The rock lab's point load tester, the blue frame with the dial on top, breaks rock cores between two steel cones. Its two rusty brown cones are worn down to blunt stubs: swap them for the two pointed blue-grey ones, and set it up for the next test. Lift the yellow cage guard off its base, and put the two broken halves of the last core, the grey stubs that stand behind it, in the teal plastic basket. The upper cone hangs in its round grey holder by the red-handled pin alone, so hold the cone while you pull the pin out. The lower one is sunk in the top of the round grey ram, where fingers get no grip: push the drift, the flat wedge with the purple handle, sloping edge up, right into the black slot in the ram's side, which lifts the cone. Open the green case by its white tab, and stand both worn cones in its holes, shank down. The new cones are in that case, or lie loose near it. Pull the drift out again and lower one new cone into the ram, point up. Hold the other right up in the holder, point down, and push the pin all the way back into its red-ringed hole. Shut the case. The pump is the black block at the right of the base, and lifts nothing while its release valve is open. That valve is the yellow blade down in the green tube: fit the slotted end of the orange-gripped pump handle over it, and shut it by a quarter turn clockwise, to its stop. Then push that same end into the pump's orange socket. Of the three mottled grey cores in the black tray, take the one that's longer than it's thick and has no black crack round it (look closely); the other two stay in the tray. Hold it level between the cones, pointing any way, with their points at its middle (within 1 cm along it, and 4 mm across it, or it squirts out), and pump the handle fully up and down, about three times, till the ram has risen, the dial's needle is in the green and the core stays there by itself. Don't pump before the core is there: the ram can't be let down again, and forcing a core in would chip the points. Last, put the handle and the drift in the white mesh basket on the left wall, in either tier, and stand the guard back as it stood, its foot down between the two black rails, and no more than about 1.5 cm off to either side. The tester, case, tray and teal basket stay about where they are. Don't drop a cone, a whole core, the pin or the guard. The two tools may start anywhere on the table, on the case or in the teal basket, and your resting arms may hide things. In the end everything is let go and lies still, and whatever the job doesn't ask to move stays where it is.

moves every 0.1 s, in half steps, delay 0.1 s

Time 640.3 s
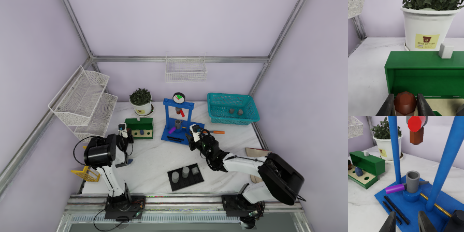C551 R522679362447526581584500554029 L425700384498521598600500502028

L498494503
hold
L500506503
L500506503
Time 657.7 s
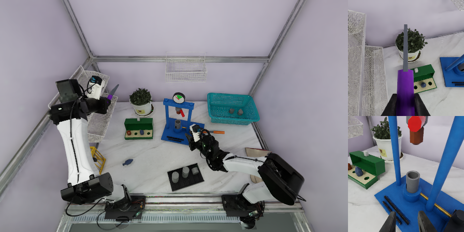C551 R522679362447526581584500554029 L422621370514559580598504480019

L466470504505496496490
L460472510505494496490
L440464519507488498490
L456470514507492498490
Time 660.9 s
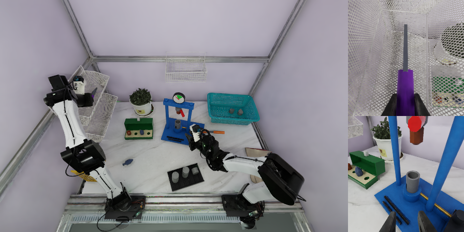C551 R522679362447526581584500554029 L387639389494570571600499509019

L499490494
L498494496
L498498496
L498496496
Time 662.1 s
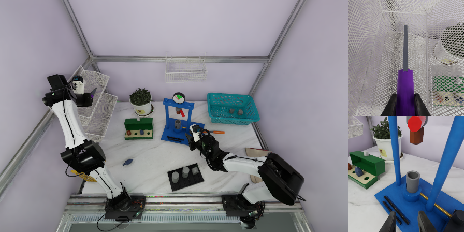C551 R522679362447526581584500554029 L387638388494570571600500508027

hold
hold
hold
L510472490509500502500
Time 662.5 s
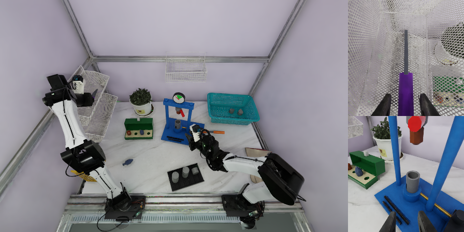C551 R522679362447526581584500554029 L387638388494570571600500508035

L517444481516500505500
L523416473525500507500
L520416477525500507500
L521422486528500503500
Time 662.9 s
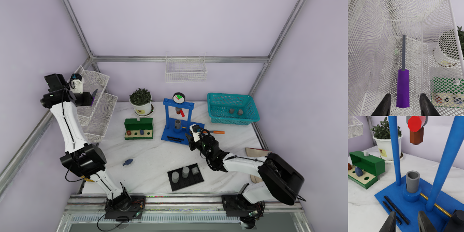C551 R522679362447526581584500554029 L389630385491565576600504508035

L520434493527500498500
L522438497528502496500
L524430495531502496500
L543428487529510495500
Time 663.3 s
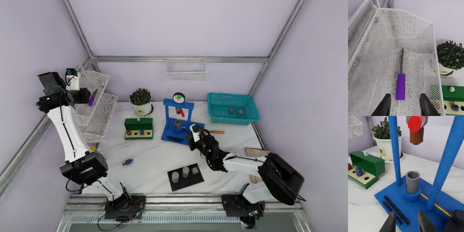C551 R522679362447526581584500554029 L392620383489554584599506509035

L560430481526518492500
L572436475522526491500
L557458485514522491500
L567478488513522490500
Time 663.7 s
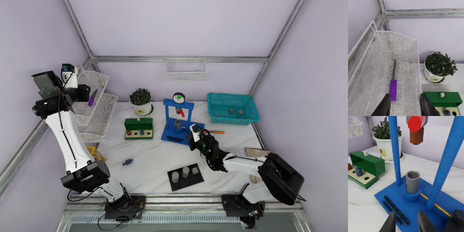C551 R522679362447526581584500554029 L399608378495542590600505504035

L579494490511524489500
L592494485511526489500
L605488488517528491500
L606488490519528492500
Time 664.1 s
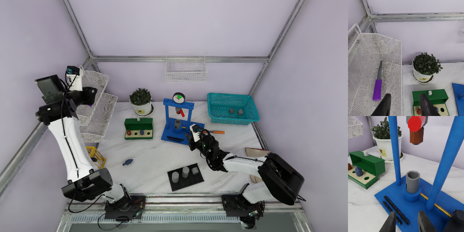C551 R522679362447526581584500554029 L410608375505539592600501494035

L602498492517526491500
L596504500517524491500
L593512503517522491500
L590514504516520492500
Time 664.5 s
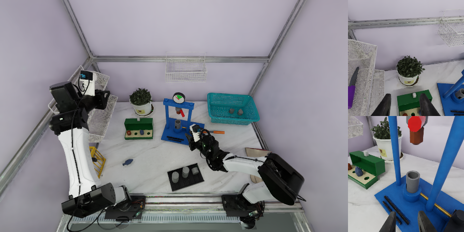C551 R522679362447526581584500554029 L426609372518532593598499481035

L586514506516518492500
L582514508518516493500
L578518510516514492500
L577522511516512492500
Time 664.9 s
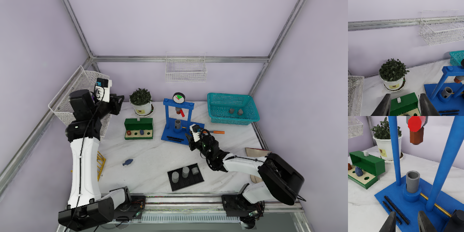C551 R522679362447526581584500554029 L441615371530526592595497470035

L574522512516510492500
L573524513516510492500
L570524514516510492505
L571526516517510491505
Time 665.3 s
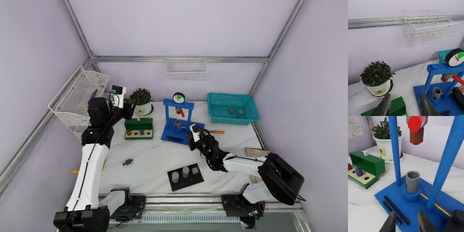C551 R522679362447526581584500554029 L454622371539521590592496460036

L571528516517510491500
R501470498502506504500 L565534520513508493500
R500440497505512506500 L558536527510506493500
R501410498508518509500 L554542531508506493500
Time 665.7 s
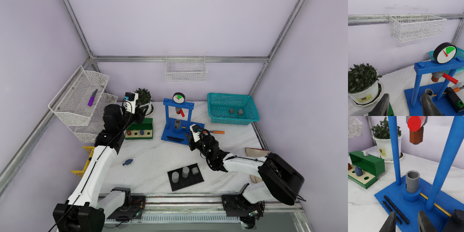C551 R522678361448527581584500554029 L466630372546516587588496453039

R497408500510518510500 L541540532504504495500
R497420510505524506500 L547548528504506495500
R495444519498530499500 L553546523508506493500
R489446524494534495500 L565554520509510494500
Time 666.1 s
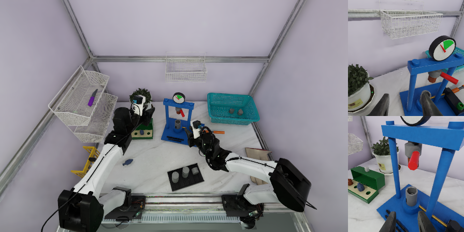C551 R520664362453519586588501548029 L473638375550514585587496450039

R493460522494530495500 L554546519508508493500
R500484530494526495500 L553540520510508493500
R505504539495524494500 L554538519513508493500
R498504549496520495500 L564548519514512491500
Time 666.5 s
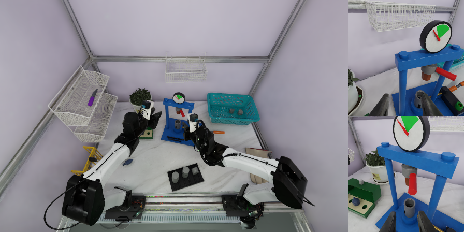C551 R517656365463519591593501537029 L482647377555512583584496445039

R497496543497516498500 L553544516510510493500
R502490527500512500500 L551542516513510493500
R509492514499510502500 L552540517516512492500
R508496509500508500500 L558550517517512491500
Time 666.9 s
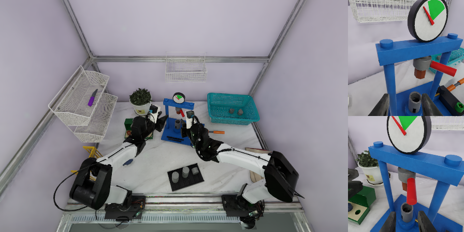C551 R516656370468520593595500533029 L490656379560508580580497440039

R507498508500506500500 L550548513513512493500
R505496506 L541538509513512493500
R505498506 L534520508514510491500
R505498506 L531522506513510493500
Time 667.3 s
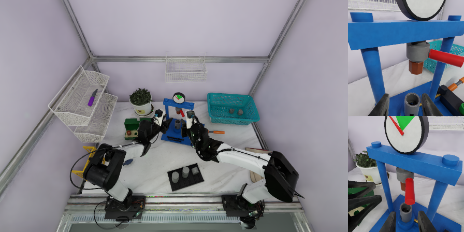C551 R516656370469520593595500531029 L496666382563503578578499437039

R504498505 L532526502509512494500
L528524499506512495500
L527522498505510496500
L525520497502510497500
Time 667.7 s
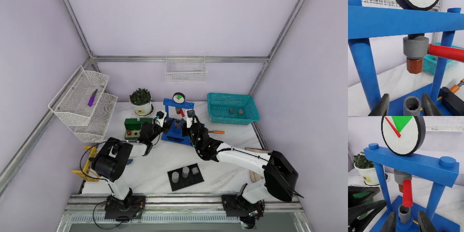C551 R517656371471520593595500530029 L498669384565499576576500435039

L526522499502510497500
L526524499501510498500
L524526501501508498500
L523518500501508498500
